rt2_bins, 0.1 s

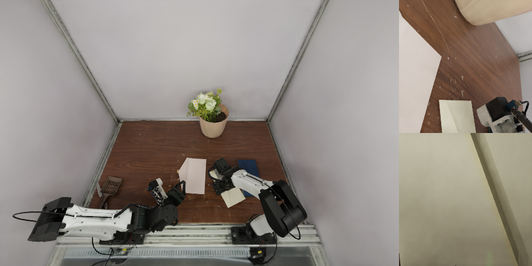R 230 -189 15, 17 2 -99, 42 -91 5, 80. L 171 33 183, 88 -36 -30, 8 -53 85, 61. Camera -107 -60 903, 63 0 -77, 0 -100 -1

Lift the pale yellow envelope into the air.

0 128 128 128 128 128 128 31 128 128 128 128 128 128 82
